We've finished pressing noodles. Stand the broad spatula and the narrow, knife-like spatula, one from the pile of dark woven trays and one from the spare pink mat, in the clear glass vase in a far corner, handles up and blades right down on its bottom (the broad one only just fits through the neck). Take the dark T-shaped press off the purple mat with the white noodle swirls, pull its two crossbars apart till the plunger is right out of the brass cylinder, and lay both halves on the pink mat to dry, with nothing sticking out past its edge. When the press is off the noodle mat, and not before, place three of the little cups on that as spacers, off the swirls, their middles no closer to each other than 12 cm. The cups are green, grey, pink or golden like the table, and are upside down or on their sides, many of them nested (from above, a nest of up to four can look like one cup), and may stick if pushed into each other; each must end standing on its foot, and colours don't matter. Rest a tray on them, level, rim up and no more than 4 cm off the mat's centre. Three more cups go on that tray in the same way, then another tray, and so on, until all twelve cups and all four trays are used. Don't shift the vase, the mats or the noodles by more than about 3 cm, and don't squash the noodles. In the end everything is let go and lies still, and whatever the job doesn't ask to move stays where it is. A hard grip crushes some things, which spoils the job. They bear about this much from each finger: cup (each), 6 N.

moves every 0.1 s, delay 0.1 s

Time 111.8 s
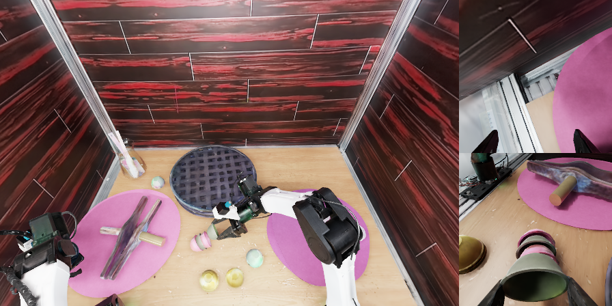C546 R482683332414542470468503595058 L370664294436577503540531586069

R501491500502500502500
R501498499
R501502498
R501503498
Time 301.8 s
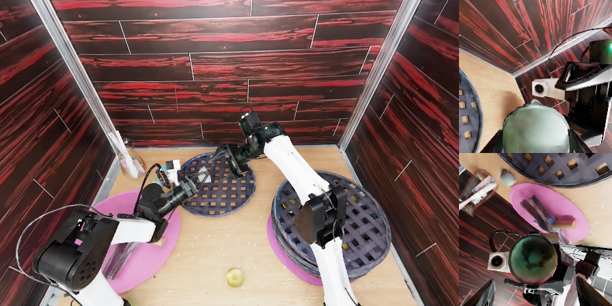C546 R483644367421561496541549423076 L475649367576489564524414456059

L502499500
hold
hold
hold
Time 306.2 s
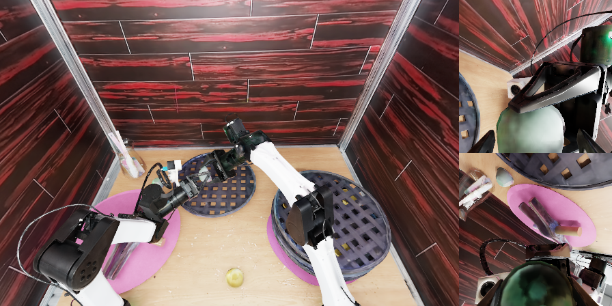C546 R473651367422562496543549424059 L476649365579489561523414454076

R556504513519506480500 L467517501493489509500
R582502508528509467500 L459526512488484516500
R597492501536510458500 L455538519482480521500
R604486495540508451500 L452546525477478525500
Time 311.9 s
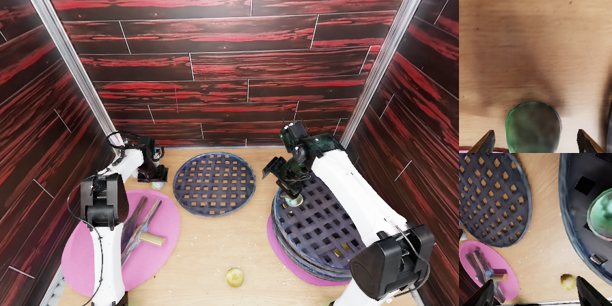C546 R526647351457589517564543436077 L413697398500597524600500498076

R457485488471498548500 L499515495496501499500
R467488492477499536500 L499513496497501499482
R476492493482499527500 L499509497498501499482
R484497496488499517500 L500504498499500499490
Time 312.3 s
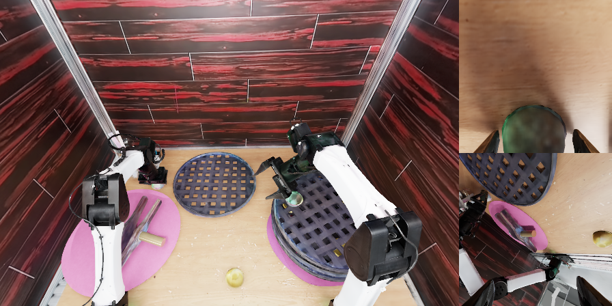C546 R518644349428569501547550427077 L413701397501598521600500497059

R490500498491500511500
R493501500493500507500
R495502500494500506500
R496503500494500505500
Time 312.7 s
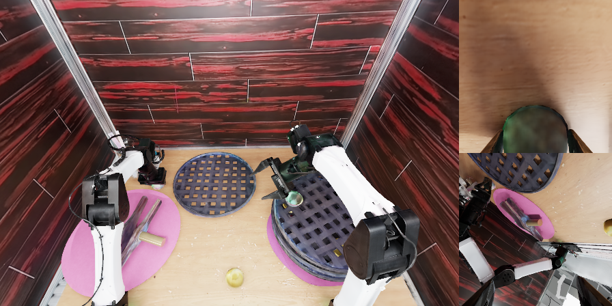C546 R516643348423564499544551426077 L413701397501598521600499497059

R496504500494500504500
R497504500495500503500
R498503500496500502500
hold
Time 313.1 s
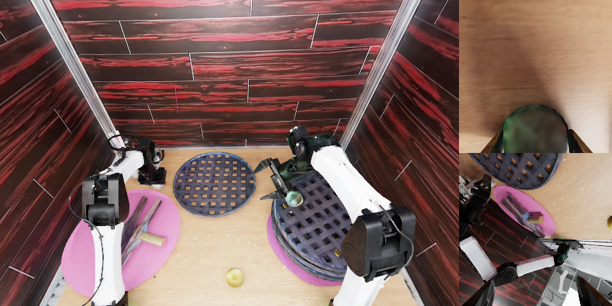C546 R515644349421561496542549424077 L413701397501598521600499497059

hold
hold
hold
hold
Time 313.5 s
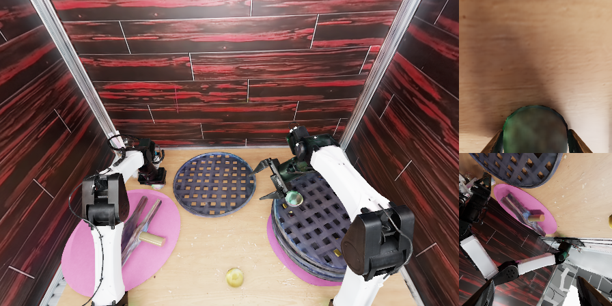C546 R515644349421561496542549424077 L413701397501598521600499497059

hold
hold
hold
hold
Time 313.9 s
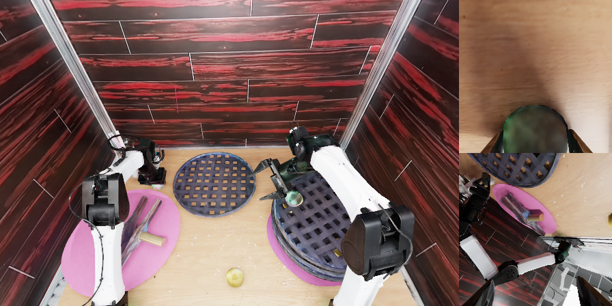C546 R515644348421561495542549423077 L413701397501598521600499497059

hold
L500500499500500500506
L500500499500500500506
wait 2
L498501499499500501493
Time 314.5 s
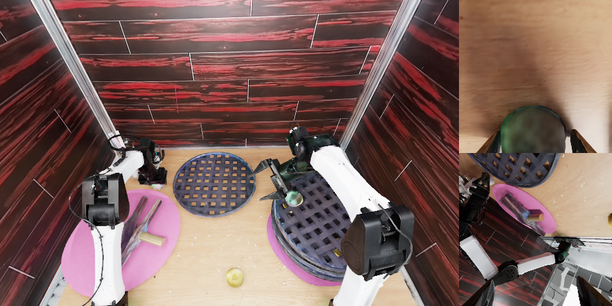C546 R515644348421561495542549423077 L413701397502598521600498497064

L498501499499500501493
hold
hold
hold
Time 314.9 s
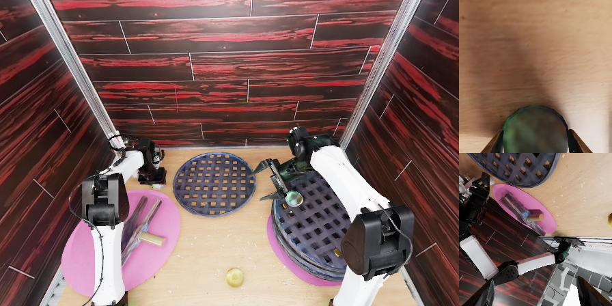C546 R515644348421561495542549423077 L413701397502598521600499497058

hold
L499498498
L499496497
L500490496
L500484495498500501500
L499473498
L500462503502499500500
L508450507510497499500
L516445504516495498500
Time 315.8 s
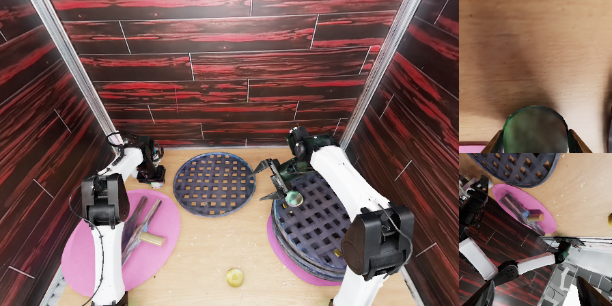C546 R515644348421561495542548423077 L413696396502598519600498498058

L537437494526493494500
L555425493537492490500
L573422490545493485500
L581422494549493480500
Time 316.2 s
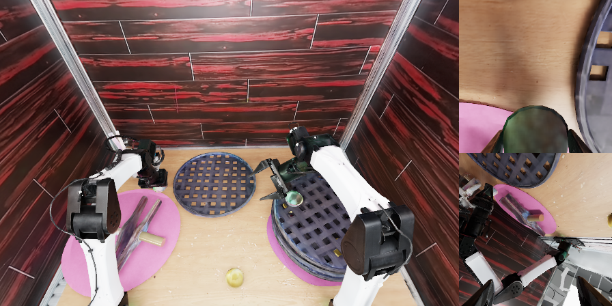C546 R515644348421561496542549423077 L425687384506594533600493503058

L582427493548494473500
L581429492547496469500
L581426490545498463500
L582422487543501459500
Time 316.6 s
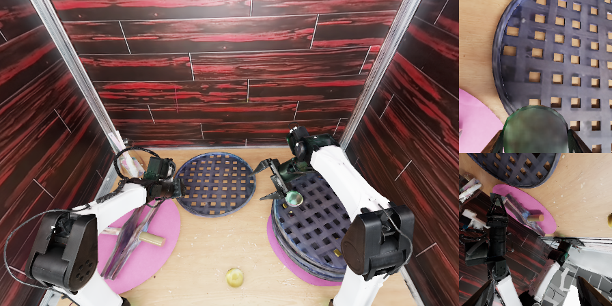C546 R515644349421561496542549423077 L446680372522578558596473500058

L583417484540504454500
L583413480538506451500
L581412475534509447500
L580410470531512445500
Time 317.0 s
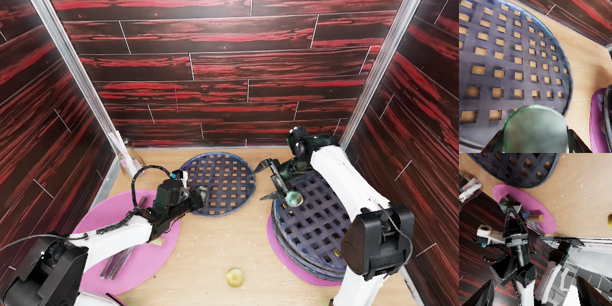C546 R515644349421561496542549423077 L475671360552545572577438483058

L575415470526513447500
L573423469522515450500
L561436478517513459500
L550442486515510467500
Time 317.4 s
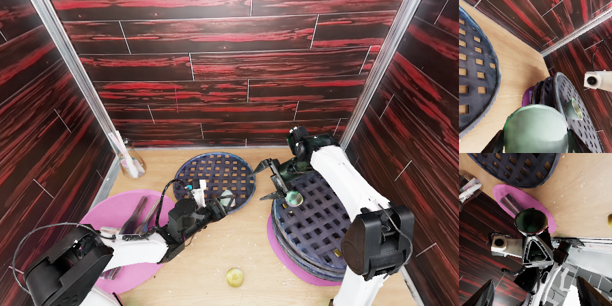C546 R515644349421561496542549423077 L499663349574513566544417466058

L532443497514505475500
L522440503514502480500
L511445502512500484500
L505455500510500487500
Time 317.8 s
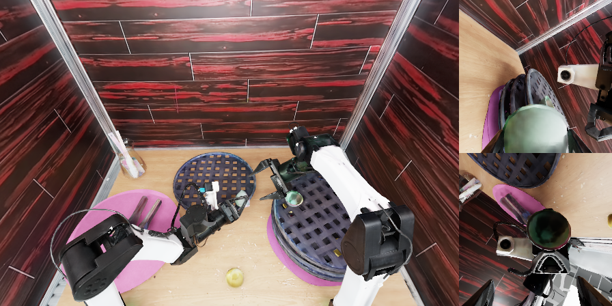C546 R515644349421561496542549423077 L507657349578500563531413461058

L502464498508500490500
L502467498508500491500
L502467498508500492500
L502467498508500492500
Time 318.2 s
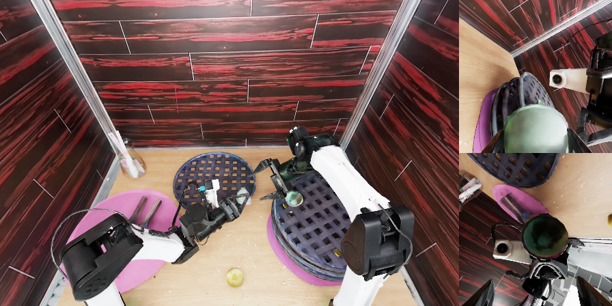C546 R515644349421561496542549423077 L507656349578498563529413460058

L501470499507499492500
L500475499506499494500
L499481499504499496500
L499488499502500497500
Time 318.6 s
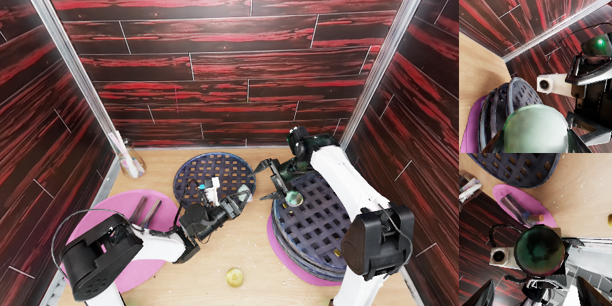C546 R515644349421561496542549423077 L508651349577491563525413456058

L499492499
L499496500
hold
hold
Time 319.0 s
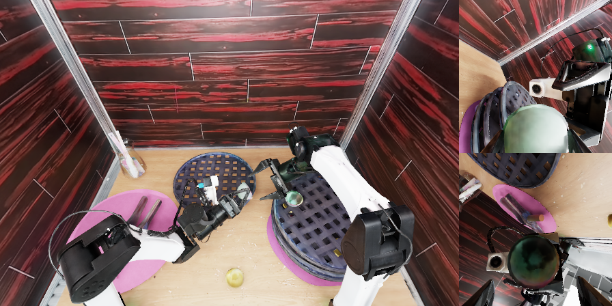C546 R515644349421561496542549423077 L508648349577488563523414455058

L500502500
L500503500
L500503500
L500502500
L500502501
L500503501
L500502500
L500502500
L501502500
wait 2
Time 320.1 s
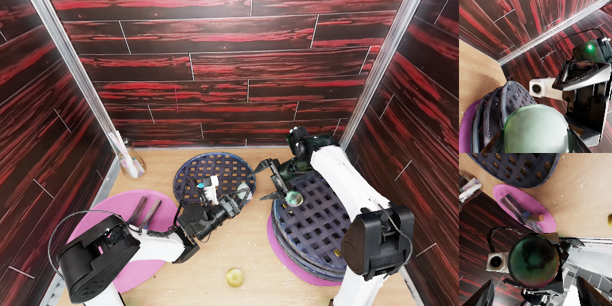C546 R515644349421561496542549423077 L508648349577488563523413456058

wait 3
R497502501
R493504503501502500500
R485509503
R479515502
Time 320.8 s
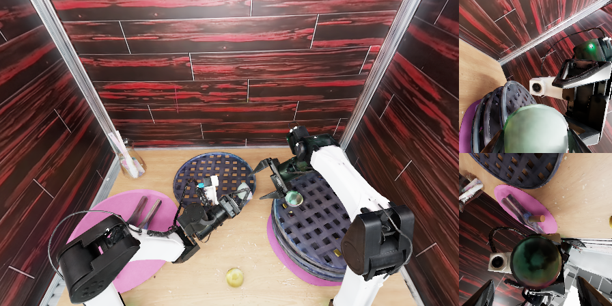C546 R514644350421561497541550423077 L508648349577488563523413456058

R476517497
R477515496500500500500
R484511497
R489506498
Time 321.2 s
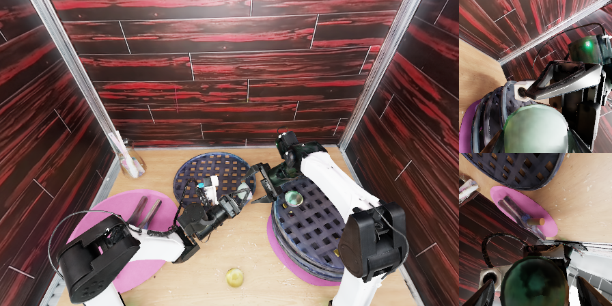C546 R507650349421561495542548423077 L508648349577488563523413456058

R494503498
R497500497
R498499496
R498498495
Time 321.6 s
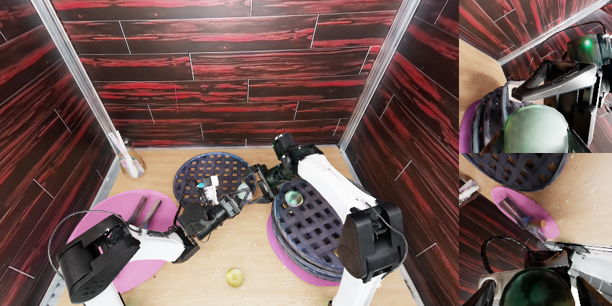C546 R506651350421561496541549423077 L508648349577488563523413456058

R498498495
R498498495
R499497495500500499480
R500496497500500500480
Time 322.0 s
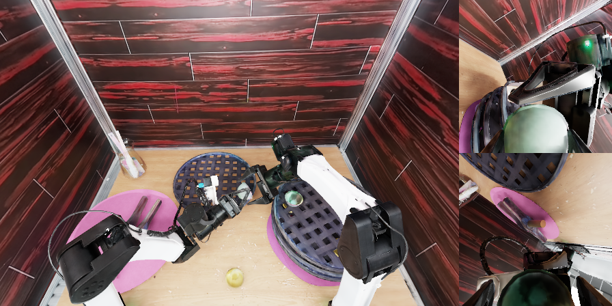C546 R506652349421561496541548423067 L508648349577488563523413456058

R500497498500500500490
R500498498
R500498498
R500499498
R500499498
R500499498
R500499498
R500499498
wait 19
L499502500500499501518
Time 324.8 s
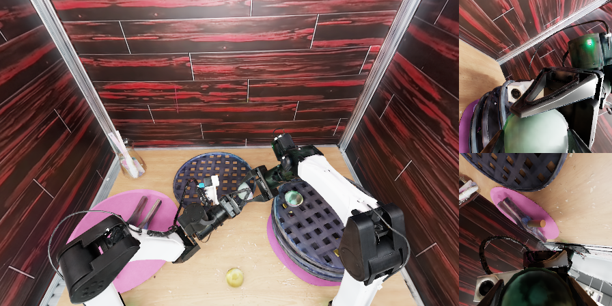C546 R506651349421562497541549423058 L508648348578488562522414455058

L499501500500499501518
R501500502 L499501499500500501510
R502501504503500499500 L499500498
R508502508504499498500 L494501493
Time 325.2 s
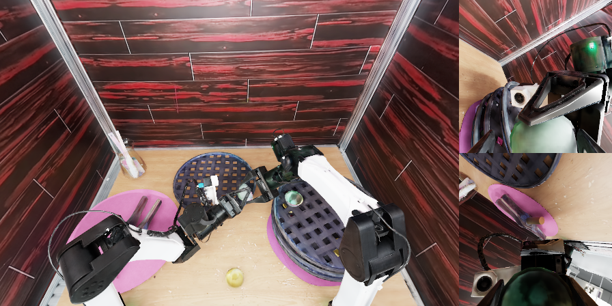C546 R506651347421561495542547422058 L508649349577489563524413456075

R515503510505499497500 L490502488
R527504510510500492500 L486508481500501507500
R539506511514502488500 L485513478498502513500
R548506503520503481500 L489516475497503521500
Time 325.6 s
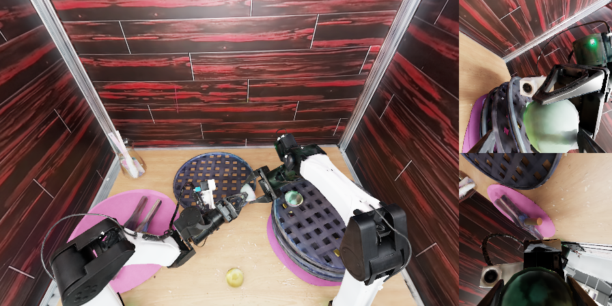C546 R510651348423563497544550426058 L504652345577495563528414458076

R554507493524503475500 L492521474495505527500
R557508485526502471500 L497529472493507533500
R559510486526502469500 L498539470491508538500
R562513488525503467500 L499541470491510539500
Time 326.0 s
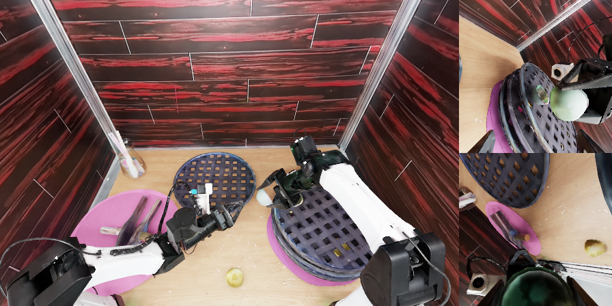C546 R524649340437577514555556438058 L501655337579516560547422458076

R563514490523503466500 L498536470492511539500
R563513491522503465500 L496532470493513538500
R563511491522503465500 L494530469493514538500
R564509490521504464500 L492529469493515538500
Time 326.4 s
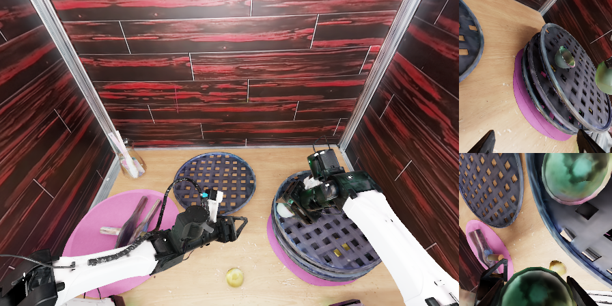C546 R539651331460586532570551450058 L501662329574546549567440456076

R565507490520505464500 L490528468493516538500
R566505491519506463500 L489529468493518537500
R566504490517507463500 L489532468492519538500
R566502490515508463500 L487534467491520538500
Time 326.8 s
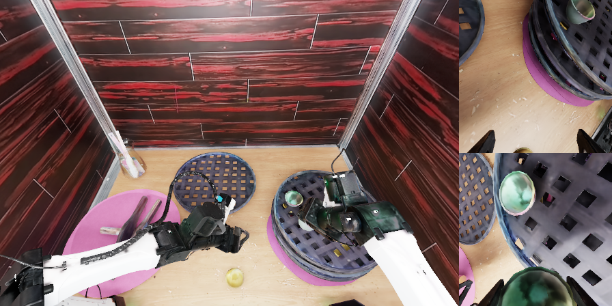C546 R554652323487587548583536457058 L501667321561571535575462446076

R566500489514509462500 L487531467491521537500
R564500488513511464500 L486528467491522536500
R562500487512512465500 L485526467491523536500
R552503492510512471500 L484525467490524535500
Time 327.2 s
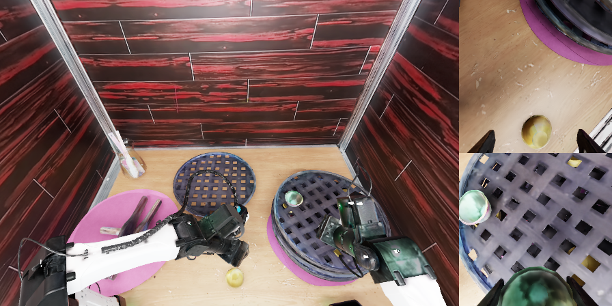C546 R570654314514580558589516457058 L500674312540590518571482432076

R543506497509511477500 L483524466490525535500
R530513504506509484500 L484521469490523532500
R522516507506508488500 L486518471490522529500
R516513509506506492500 L487512478492516523500
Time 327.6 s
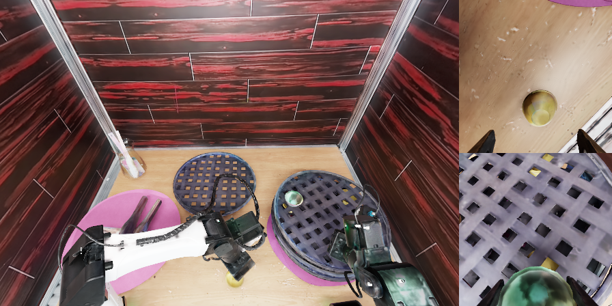C546 R577661310529575559588504453058 L500681304515599505556495417076

R513510510506506493500 L489508483494511517500
R512504511506506494500 L489504488496507512500
R511502511505506495500 L491502492497504508500
R511499510505506495500 L492502495498502506500
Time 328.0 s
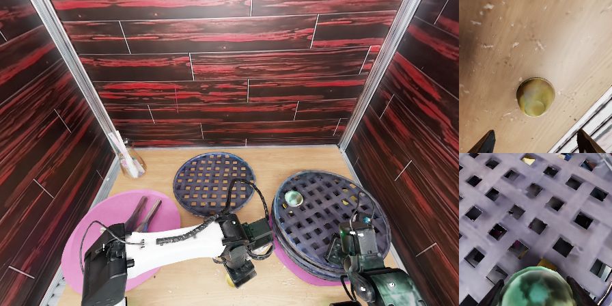C546 R578666310530575559588502453058 L499682301505600501549498413076

R510498509505506496500 L494502496498501505500
R510496509505506496500 L495502496498501505500
R510495508505506496500 L495502496498500504500
R510495508505506496500 L496502497498500504500
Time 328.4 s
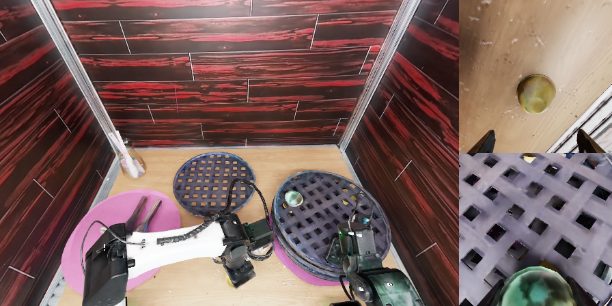C546 R578667311530574559588502453058 L498683301503600500548499412076

R510495508505506496500 L497501497
R510495507504506496500 L499500498
R510495507504506496500
R509495506504505496500
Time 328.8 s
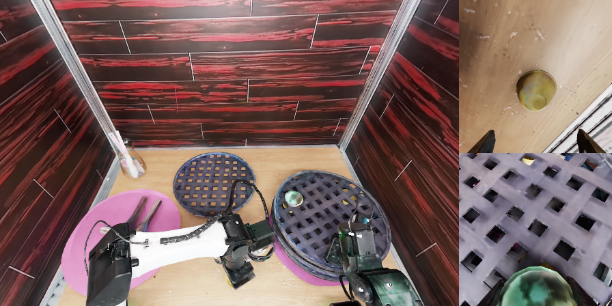C546 R579667311532573560587502452058 L497683300500600499548499412076

R507497505502504497500
R505498503501503498524
R502499502500502499524
R501500500500501500513
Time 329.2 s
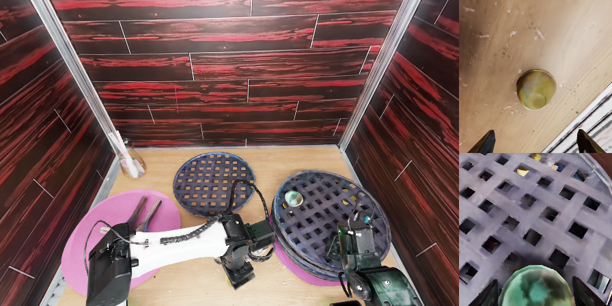C546 R581666313536571560586500449082 L497683300500600499548499412076

hold
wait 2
R499497498 L502505500501504498500
R499494497 L504509501501508498500
R498483495498499501500 L504521501501512498500
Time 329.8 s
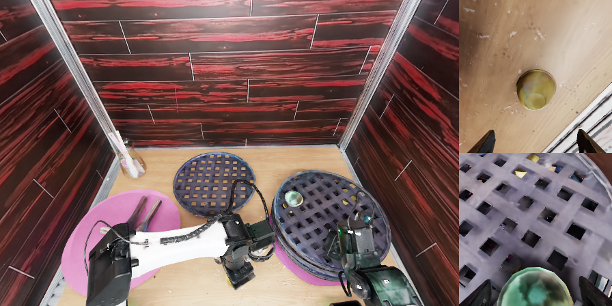C546 R581666313537571560585500448082 L498683300500600499547499412076

R496473494 L503531501501515499500
R488466499496496505495 L501539500500514500500
R482470502492493507495 L501540501500511500500
R471476509485488513500 L502534501501507499500
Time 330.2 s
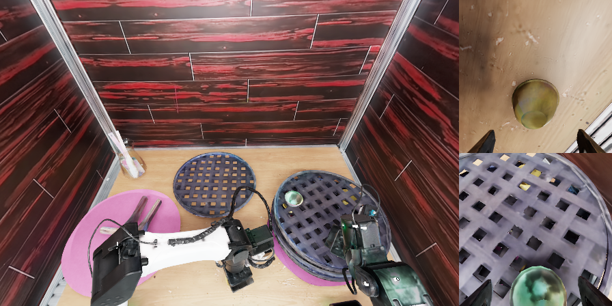C546 R579655314535572561586502449077 L497693300499600498536499407076

R460480516481483518500 L502529501501504498500
R452484521478481523500 L501522501501503498500
R448487523478479525500 L500517501
R447492522478479528500 L500511501
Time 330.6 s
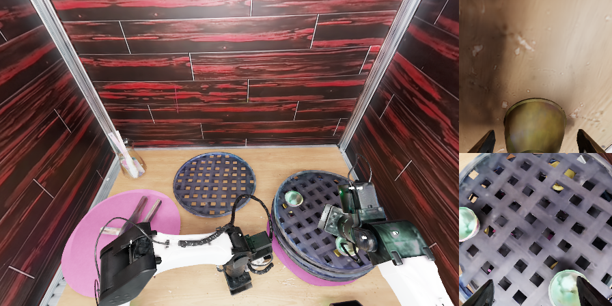C546 R568648324513586550591510460077 L498699300500600499533499406076

R446494520479479530500 L499507500
R446495519480480532500 L498506500
R444494518481481533500 L496506500
R444494519482482535500 L496505499
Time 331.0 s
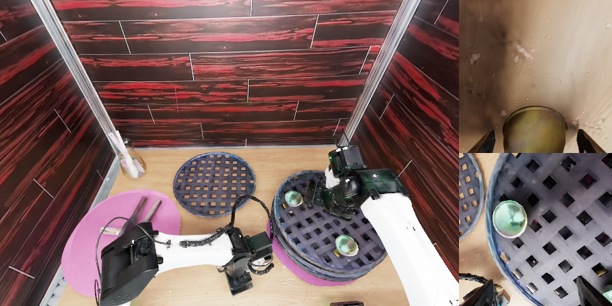C546 R556648336482593532591528470077 L499700300501600499533499406076

R444492519482483536500 L495505499
R446490520483484537500 L496504499500501501482
R446487520483485538500 L498502500500500501482
R446487521484486540500 L499501501500500500490
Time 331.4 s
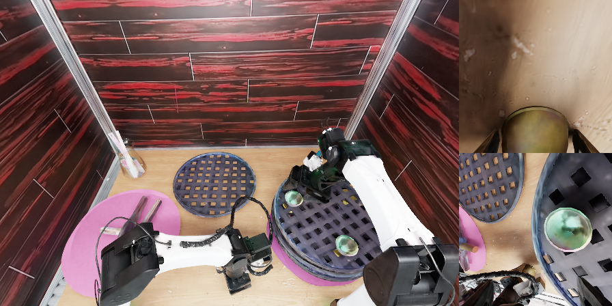C546 R542648347451586514582551475077 L498701300500600499532499405059

R447486522485488541500
R448494523486490542500
R448500524486491542500
R452510522486492539500
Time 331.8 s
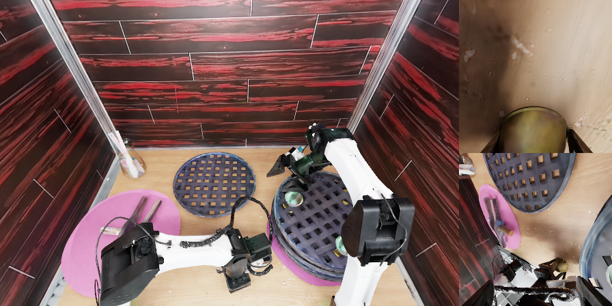C546 R530651359424565498563572472077 L498701300500600499532499405059

R454516523487493536500
R464512516491495528500
R473504512494496522500
R483491506498498516500
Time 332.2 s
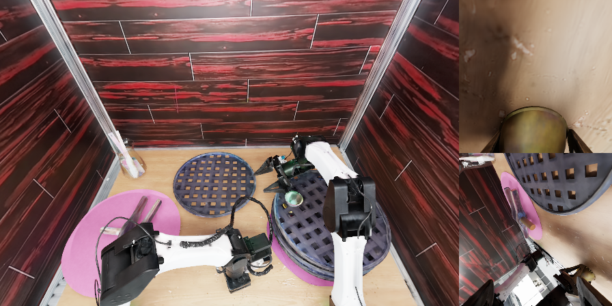C546 R520662366412545488547581465077 L498701300500600499532499405059

R488485502500499513500
R492486497498499510500
R493488496498499509500
R493489496498499508500
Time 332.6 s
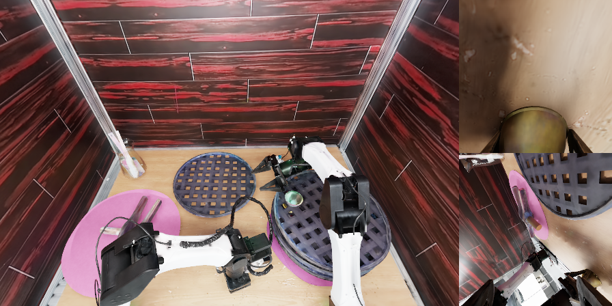C546 R519661368410542488543584467077 L498701300500600499532499405059

R494489496497499508500
R494491496497499506500
R496494497498500505500
R498497498498500503500
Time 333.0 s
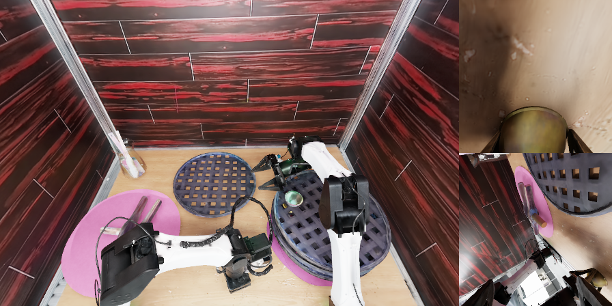C546 R517658367408537487539586467077 L498701300500600499532499405059

hold
hold
R500502500
R500503500
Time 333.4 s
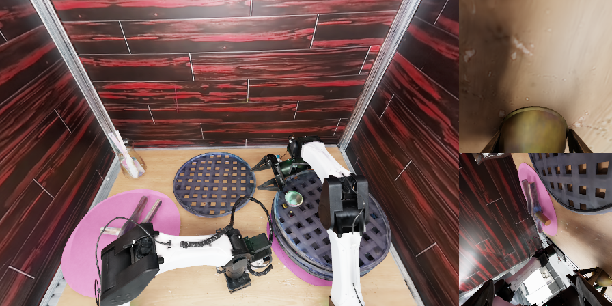C546 R517657366407535487537587466077 L498701300500600499532499405059

R501503500
R501502501
R500502501
R500502500
R500502500
R501501500 L499499499
L498496499
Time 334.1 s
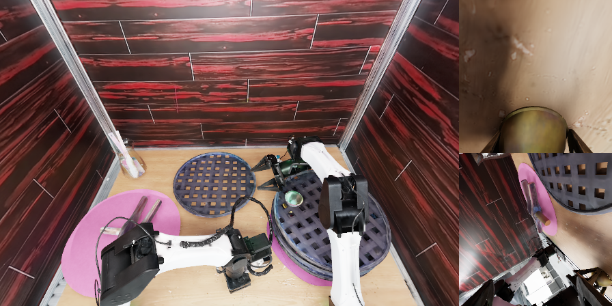C546 R517658367407535487537587466077 L498701300500600499532499405059

L497490498499500501500
L496484498
L499475499
L502465501501499499500
L508455508504496493500
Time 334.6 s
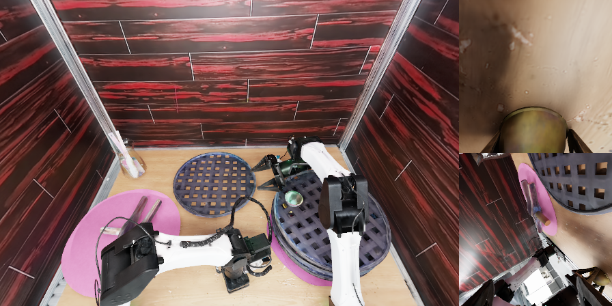C546 R517658367407535487537587466077 L496700300498600498532499405059

L510448515506492488500
L513446531511484476500
L518446547515477466500
L518449561519470457500
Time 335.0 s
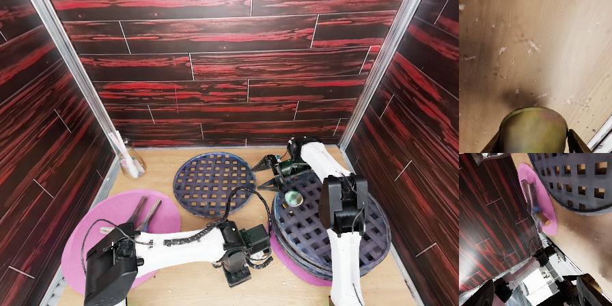C546 R517658367407535487537586466077 L498688305514599505540499408059

L520451569521468452500
L523451573523468449500
L526445577525469446500
L526438578526470442500
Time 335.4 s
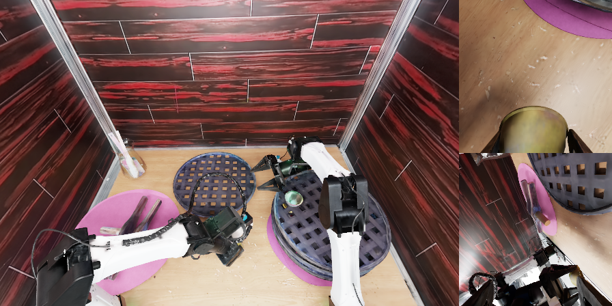C546 R517658366407535487537586466077 L498682322545585529565492424059

L525430578528472440500
L521425577529475438500
L519421575531477438500
L516431572528481443500
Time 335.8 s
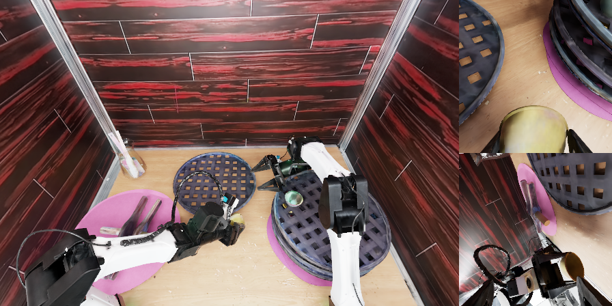C546 R517658366407535487537586466077 L501677339564555554574475438059

L512440567526483448500
L512444558523487457500
L513442549521491465500
L515437537518495473500
